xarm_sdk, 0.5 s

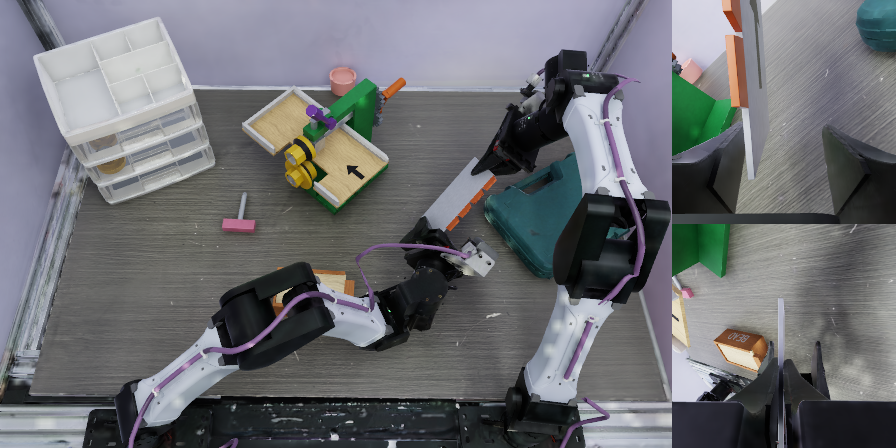R 409 -258 175, 24 47 -85, -33 -78 -52, 3. L 330 -186 90, 91 -41 -5, -36 -75 -56, 56. Camera -153 4 980, 49 -1 -87, -1 -100 0
right.set_servo_cartesian([408.7, -257.5, 175.1, -148.4, -1.8, -24.1])
right.set_gripper_position(28)
left.set_servo_cartesian([329.9, -186.0, 89.9, -94.6, -55.8, -110.1])
left.set_gripper_position(540)

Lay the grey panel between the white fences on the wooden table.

right.set_servo_cartesian([408.8, -257.5, 171.9, -148.7, -1.6, -23.8])
right.set_gripper_position(0)
left.set_servo_cartesian([332.3, -188.4, 106.3, -89.6, -58.5, -114.1])
left.set_gripper_position(539)
